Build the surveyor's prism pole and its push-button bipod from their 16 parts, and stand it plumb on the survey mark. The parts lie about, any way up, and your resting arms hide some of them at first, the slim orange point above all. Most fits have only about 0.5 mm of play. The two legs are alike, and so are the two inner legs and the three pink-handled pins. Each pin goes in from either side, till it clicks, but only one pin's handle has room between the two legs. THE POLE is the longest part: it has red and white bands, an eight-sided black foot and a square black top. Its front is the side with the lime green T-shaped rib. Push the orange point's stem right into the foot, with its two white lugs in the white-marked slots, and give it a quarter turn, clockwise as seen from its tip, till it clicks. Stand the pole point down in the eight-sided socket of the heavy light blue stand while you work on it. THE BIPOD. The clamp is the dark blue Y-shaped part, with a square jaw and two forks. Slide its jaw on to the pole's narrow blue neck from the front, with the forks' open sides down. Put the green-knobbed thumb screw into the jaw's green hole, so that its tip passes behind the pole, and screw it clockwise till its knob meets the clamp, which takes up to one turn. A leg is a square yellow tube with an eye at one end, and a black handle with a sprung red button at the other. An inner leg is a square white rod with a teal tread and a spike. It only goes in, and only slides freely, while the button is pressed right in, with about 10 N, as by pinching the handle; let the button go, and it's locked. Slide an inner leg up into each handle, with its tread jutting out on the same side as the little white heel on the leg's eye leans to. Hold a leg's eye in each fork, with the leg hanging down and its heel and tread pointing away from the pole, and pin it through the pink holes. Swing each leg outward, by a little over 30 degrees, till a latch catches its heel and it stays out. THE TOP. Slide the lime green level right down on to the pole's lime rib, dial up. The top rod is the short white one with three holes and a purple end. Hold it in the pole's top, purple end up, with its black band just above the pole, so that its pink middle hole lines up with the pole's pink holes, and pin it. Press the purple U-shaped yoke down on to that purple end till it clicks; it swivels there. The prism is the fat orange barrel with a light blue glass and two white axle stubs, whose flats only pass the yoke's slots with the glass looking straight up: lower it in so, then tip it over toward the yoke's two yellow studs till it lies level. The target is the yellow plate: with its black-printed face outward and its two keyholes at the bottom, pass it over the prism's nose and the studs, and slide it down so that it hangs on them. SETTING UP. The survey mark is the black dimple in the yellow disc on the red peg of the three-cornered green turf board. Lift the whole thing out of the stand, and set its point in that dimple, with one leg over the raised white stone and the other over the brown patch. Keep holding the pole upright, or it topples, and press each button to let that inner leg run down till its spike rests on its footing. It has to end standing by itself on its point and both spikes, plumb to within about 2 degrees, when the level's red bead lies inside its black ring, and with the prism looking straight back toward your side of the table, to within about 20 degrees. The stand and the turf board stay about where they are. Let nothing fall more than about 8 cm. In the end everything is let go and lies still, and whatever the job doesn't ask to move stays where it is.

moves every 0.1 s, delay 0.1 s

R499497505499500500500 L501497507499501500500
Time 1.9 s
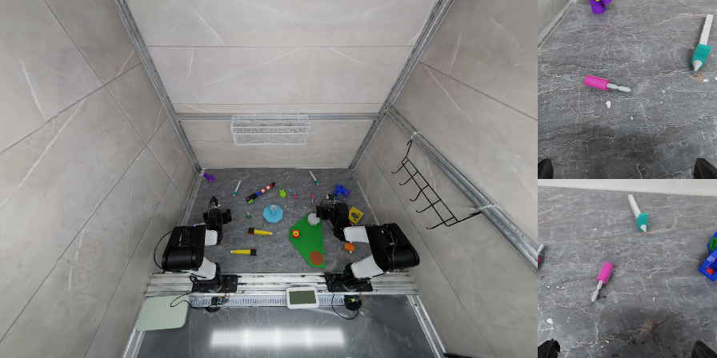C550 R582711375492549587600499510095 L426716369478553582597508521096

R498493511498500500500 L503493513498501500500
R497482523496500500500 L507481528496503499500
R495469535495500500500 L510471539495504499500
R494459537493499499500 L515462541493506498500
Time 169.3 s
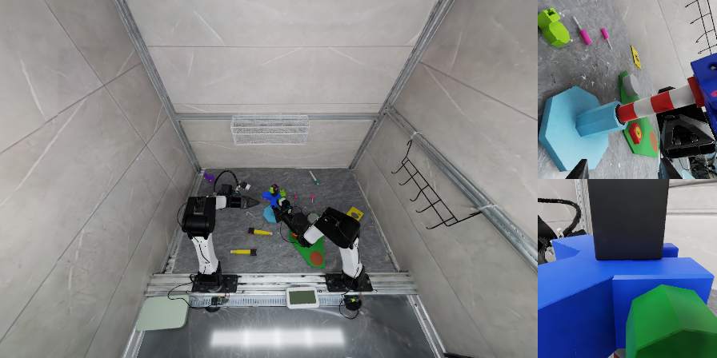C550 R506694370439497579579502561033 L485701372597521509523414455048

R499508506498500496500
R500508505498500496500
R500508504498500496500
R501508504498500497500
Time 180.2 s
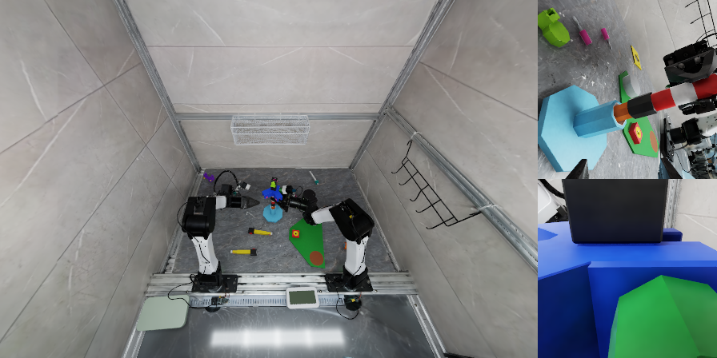C550 R504684372403500524524500597020 L485701372597521509523414455048

R499506496498488498490
R499505496498492498490
R499505498498495498490
R500507499497497497490
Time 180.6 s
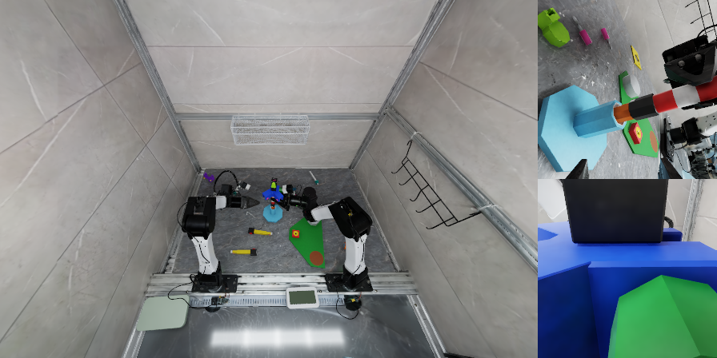C550 R503684371401499516516499599020 L485701372597521509523414455048

R500507500497498497490
R500508501497499497490
R500508501497499498490
R501507500497500498490
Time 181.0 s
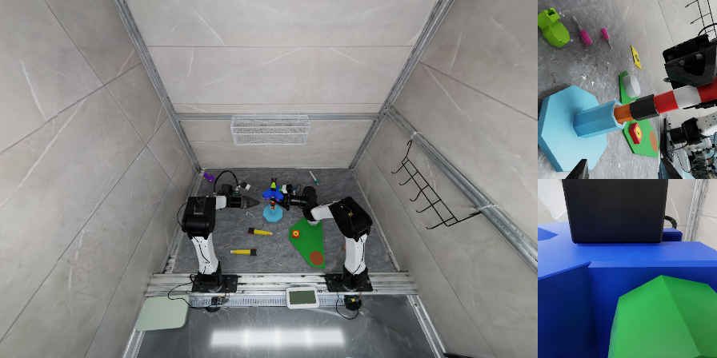C550 R503684371401500514514499599020 L485701372597521509523414455048

R500507500
R501503500
R501501500
hold
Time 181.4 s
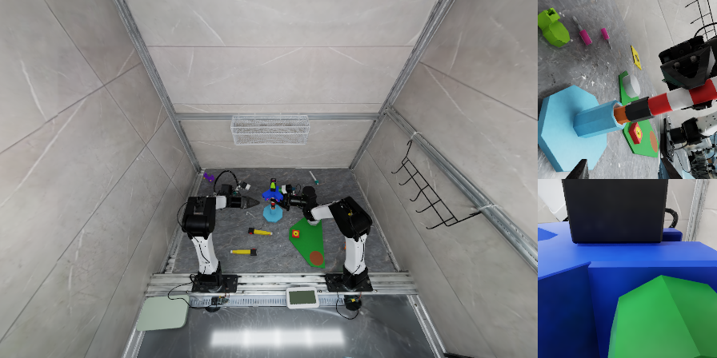C550 R503686371401502514514502599020 L485701372597521509523414455048

hold
R500500500
R500501500
R500503500
R500505500
R500506500
R500506500
R500505500
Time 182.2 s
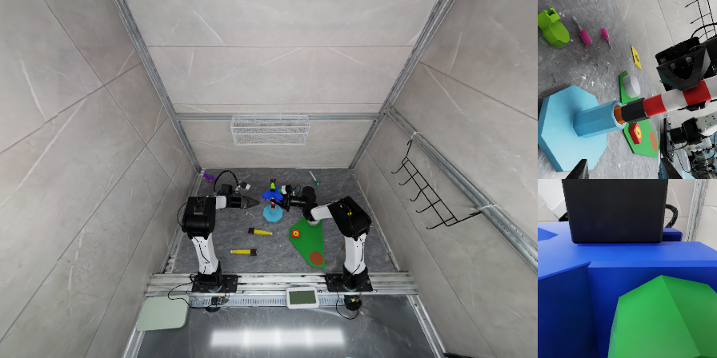C550 R503688371401502514514502599020 L485701372597521509523414455048

R501505500
R501505500
R501504499
R501504499
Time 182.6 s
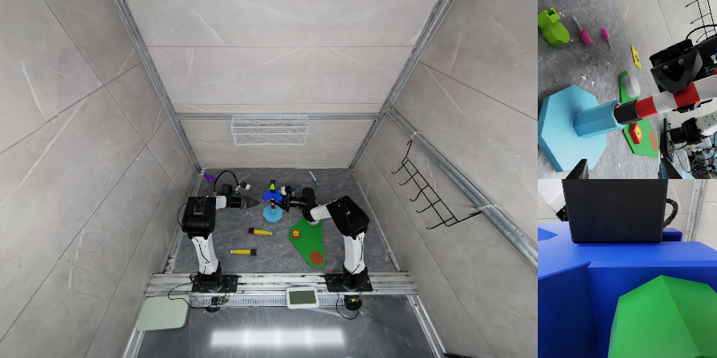C550 R503690372401503514514503599020 L485701372597521509523414455048

R501505499
R501506499
R500507499
R501506498
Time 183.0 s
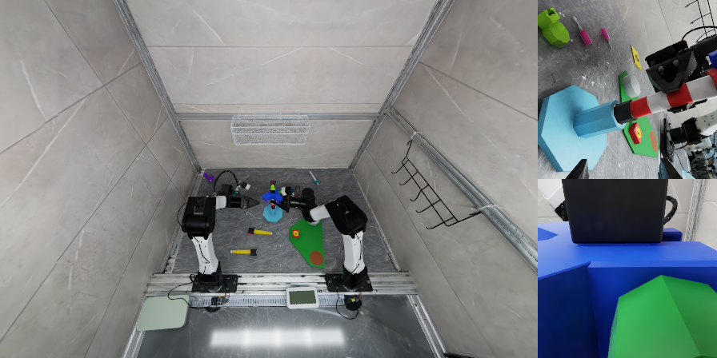C550 R503692372401503514514503599020 L485701372597521509523414455048

R501504498
R500500500500500500490
R500500500
hold
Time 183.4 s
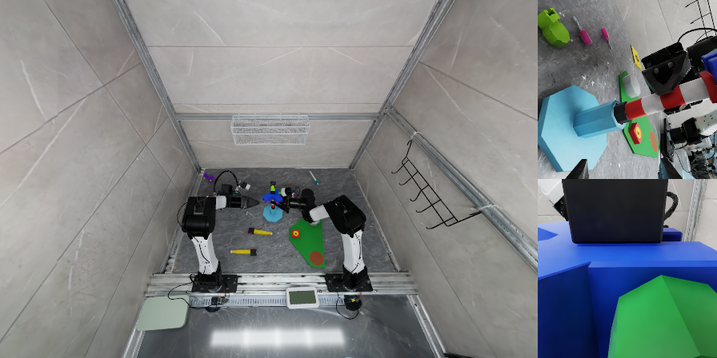C550 R503693372401503514514503599020 L485701372597521509523414455048

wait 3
R501501499501500501490
R501502499
R501504499
R501506499
R500500500500500500490
R500500500
hold
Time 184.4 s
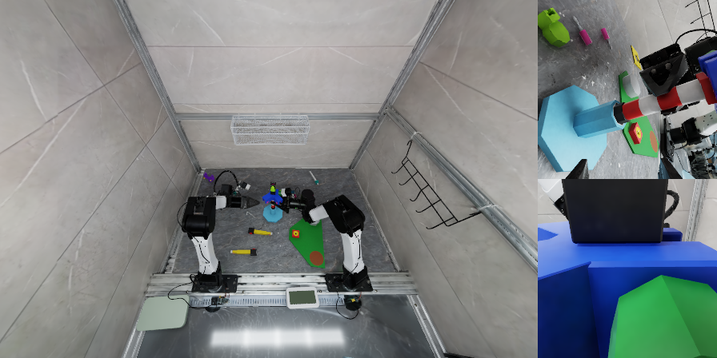C550 R503694372401502514514502599020 L485701372597521509523414455048

hold
R500499500500500500514
R500499500500500500507
R500499500500500500505
hold
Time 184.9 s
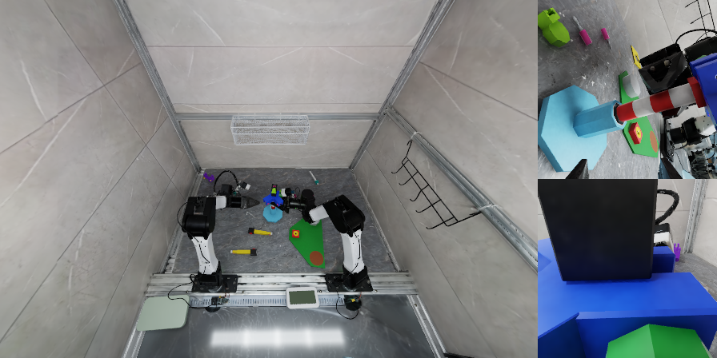C550 R503694372401502514514502599027 L485701372597521509523414455048

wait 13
R499500500
R498500500
R498499500500500500506
R498500501500500500506
R498500501
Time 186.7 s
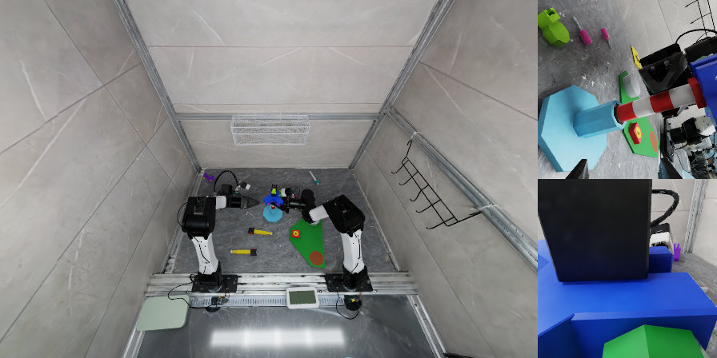C550 R503694372401502514514502599031 L485701372597521509523414455048

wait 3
R501501499
R503501499
R507501498
R511501497
R519502496
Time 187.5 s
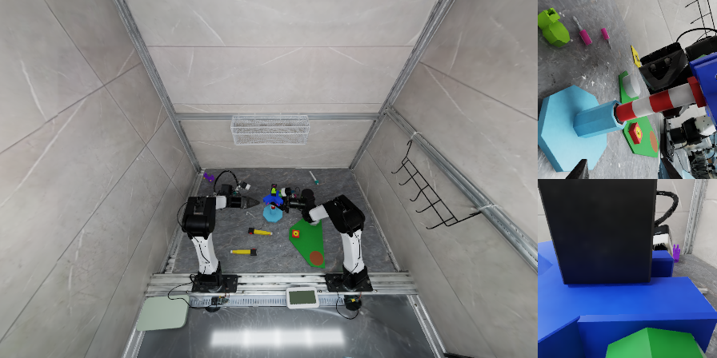C550 R503693372401502514514502599031 L485701372597521509523414455048

R526502493
R528503489499502499500
R527501486500505498500
R520501481501510497500
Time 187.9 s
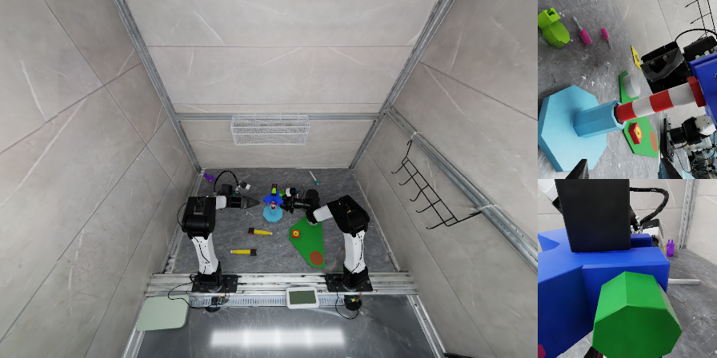C550 R511694372401504517517504598031 L485701372597521509523414455048

R514501480502515495500
R510505481502520493500
R507508483501522491500
R506511484501523489500
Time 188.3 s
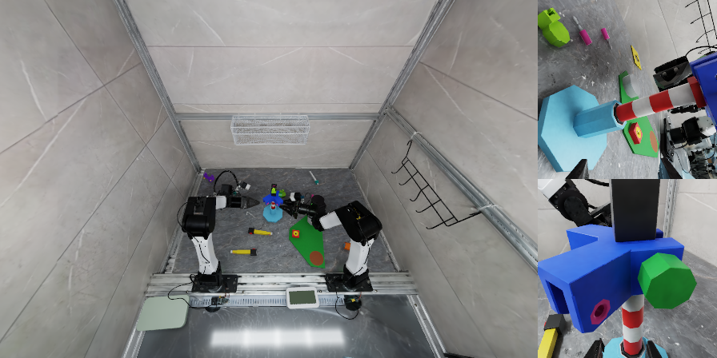C550 R515693364406508533533501594031 L485701372597521509523414455048

R508513487500525488500
R508515492501526489500
R507515496501527489500
R505515503502528492500
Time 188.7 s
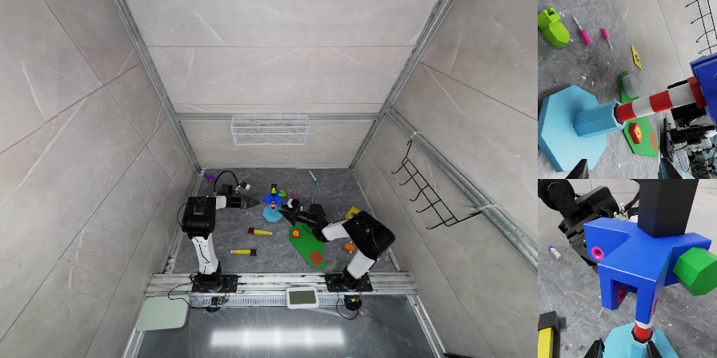C550 R515693358416516552552495586031 L485701372597521509523414455048

R504512506504529495500
R504509509505529497500
R504507510506530500500
R504505511506530502500
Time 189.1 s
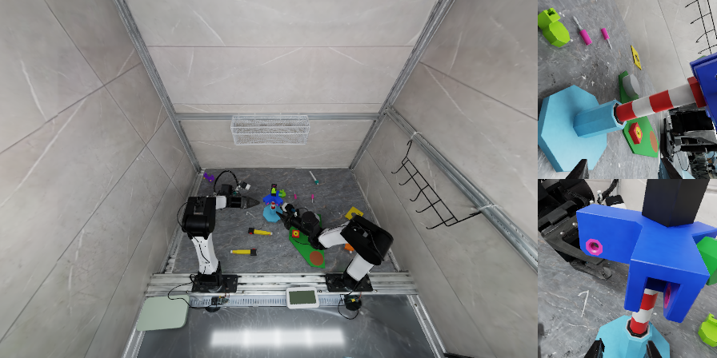C550 R512696358431518570569488572031 L485701372597521509523414455048

R503501511507531504500
R501493513508531507500
R501490512508531509500
R503491511507531510500
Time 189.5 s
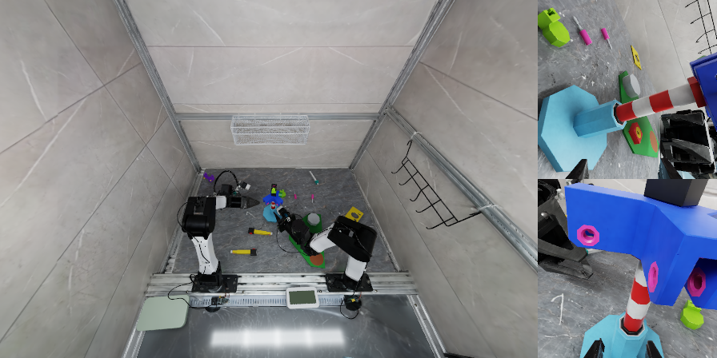C550 R509697359450514586584484551031 L485701372597521509523414455048

R504494509506530510500
R504497508505530510500
R504499506505529510500
R504501504504528510500
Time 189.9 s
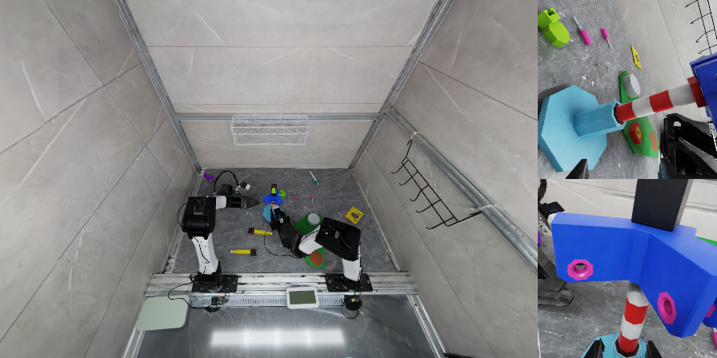C550 R506695361474505596596488527031 L485701372597521509523414455048

R505503503503527509500
R506504502502522507500
R506506501501521507500
R504509499500521507500
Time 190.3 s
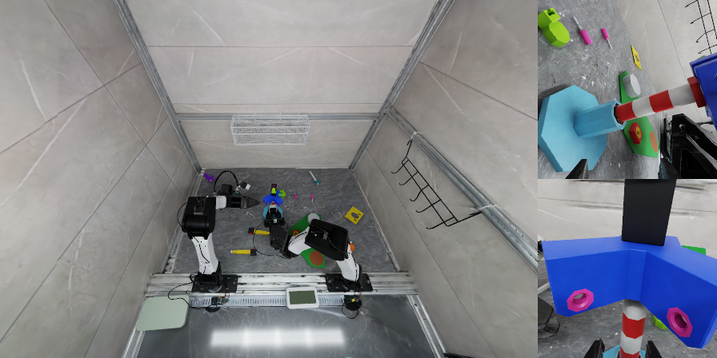C550 R505693363496500600600495504031 L485701372597521509523414455048

R503512498500516505500
R503515497499512502500
R505517497498510499500
R503516498498507499500
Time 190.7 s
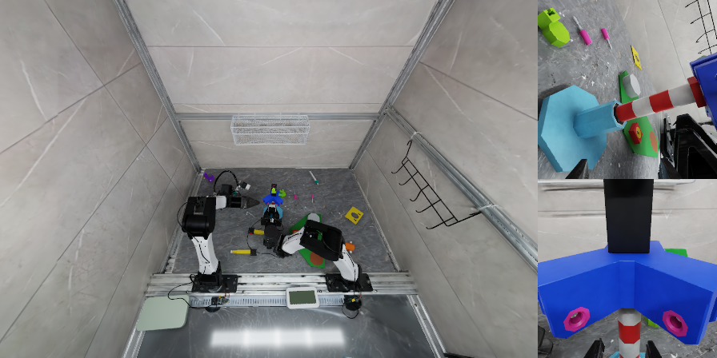C550 R505692363509499600600502491031 L485701372597521509523414455048

R501515498499504498500
R501516497498502497500
R500517497498501497500
R499515498499500497500
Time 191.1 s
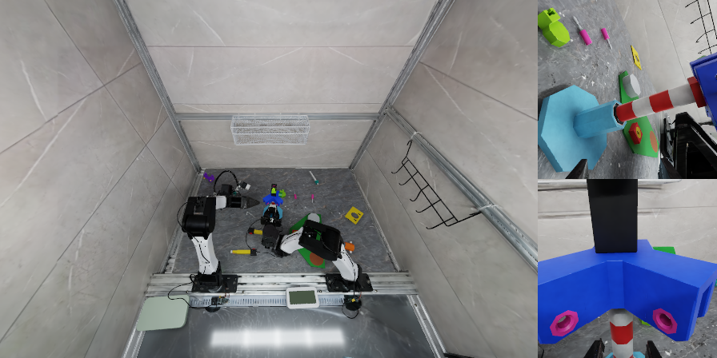C550 R506692363514499599599503486031 L485701372597521509523414455048

R499513498499499497500
R499508499
hold
hold
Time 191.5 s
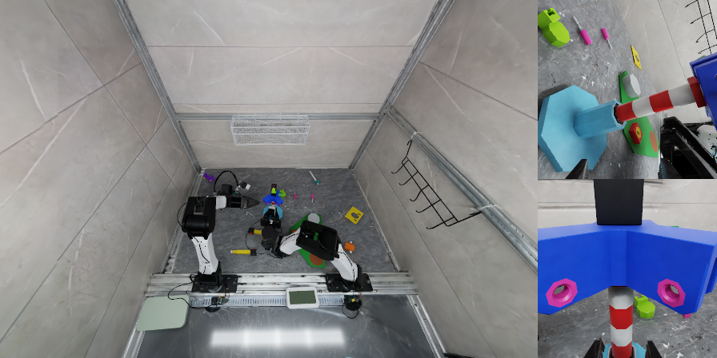C550 R506696362514500599599500486031 L485701372597521509523414455048

hold
R500499501
R500500503499500500500
R501500506
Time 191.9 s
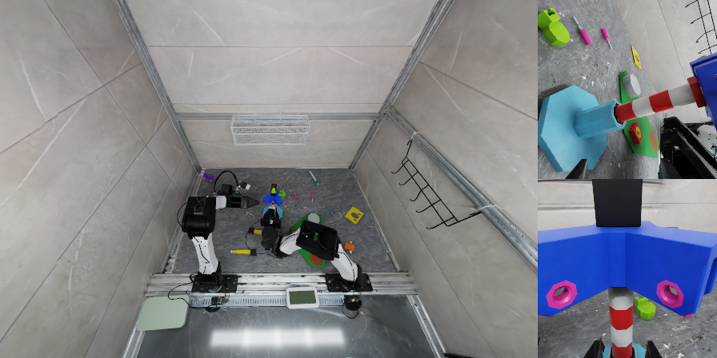C550 R505696362514500599599501486031 L485701372597521509523414455048

R501500509
R501499509
R501498511
R501497513
